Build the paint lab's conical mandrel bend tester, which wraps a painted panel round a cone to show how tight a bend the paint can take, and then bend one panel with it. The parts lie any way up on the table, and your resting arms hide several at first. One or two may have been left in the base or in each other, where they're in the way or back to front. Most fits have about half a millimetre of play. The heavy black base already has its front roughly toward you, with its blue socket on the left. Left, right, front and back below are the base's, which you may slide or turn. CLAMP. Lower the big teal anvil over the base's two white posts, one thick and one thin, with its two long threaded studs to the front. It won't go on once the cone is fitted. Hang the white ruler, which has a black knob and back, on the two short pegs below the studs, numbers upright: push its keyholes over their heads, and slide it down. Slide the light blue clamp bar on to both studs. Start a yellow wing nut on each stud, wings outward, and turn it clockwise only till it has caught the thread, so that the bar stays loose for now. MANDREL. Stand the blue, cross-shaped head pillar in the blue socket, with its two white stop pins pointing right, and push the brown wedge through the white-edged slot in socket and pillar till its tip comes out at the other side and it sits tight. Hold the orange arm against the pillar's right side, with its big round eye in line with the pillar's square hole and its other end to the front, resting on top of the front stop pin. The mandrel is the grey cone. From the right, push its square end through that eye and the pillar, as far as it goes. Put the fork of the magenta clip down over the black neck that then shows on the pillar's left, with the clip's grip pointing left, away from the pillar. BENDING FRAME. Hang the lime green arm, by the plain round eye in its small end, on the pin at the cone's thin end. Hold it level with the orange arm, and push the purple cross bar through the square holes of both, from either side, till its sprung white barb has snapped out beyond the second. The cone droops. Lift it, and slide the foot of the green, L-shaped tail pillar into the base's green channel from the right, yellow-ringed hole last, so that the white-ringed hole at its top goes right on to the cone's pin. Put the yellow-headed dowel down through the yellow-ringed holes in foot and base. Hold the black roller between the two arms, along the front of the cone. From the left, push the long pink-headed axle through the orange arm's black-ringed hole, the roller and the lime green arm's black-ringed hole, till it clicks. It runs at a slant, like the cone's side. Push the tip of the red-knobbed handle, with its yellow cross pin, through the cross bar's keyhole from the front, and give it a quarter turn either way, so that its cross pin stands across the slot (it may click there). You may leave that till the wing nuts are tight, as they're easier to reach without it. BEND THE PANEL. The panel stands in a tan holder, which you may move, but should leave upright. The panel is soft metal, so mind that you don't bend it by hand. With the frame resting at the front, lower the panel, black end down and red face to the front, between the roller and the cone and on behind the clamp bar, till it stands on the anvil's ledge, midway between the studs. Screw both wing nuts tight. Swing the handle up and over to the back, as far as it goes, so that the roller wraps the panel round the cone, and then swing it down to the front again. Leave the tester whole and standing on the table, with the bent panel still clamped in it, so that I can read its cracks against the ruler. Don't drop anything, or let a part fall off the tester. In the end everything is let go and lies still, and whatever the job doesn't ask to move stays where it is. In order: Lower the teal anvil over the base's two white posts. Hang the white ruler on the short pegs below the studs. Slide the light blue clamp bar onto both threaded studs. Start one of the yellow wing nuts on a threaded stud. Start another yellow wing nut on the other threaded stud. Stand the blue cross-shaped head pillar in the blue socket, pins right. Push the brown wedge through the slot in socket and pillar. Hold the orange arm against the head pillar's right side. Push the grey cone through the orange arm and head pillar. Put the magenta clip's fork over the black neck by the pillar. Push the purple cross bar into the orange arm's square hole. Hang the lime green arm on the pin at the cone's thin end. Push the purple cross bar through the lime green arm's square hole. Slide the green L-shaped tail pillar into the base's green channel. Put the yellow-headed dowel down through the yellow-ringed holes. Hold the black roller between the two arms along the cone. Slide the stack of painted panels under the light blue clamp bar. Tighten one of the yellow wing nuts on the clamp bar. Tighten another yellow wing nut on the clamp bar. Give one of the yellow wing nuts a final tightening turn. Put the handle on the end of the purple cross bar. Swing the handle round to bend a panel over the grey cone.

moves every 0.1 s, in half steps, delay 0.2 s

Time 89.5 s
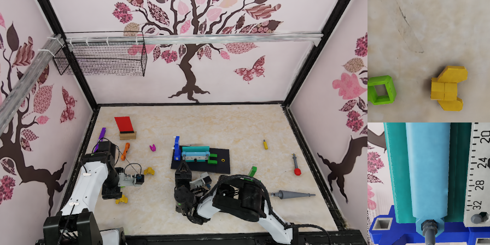C551 R499702359500504600497600496034 L434703331500600506512505401061

L500522477490502501500
L501516479491502499500
L500508484491502499500
L502504485491502499500
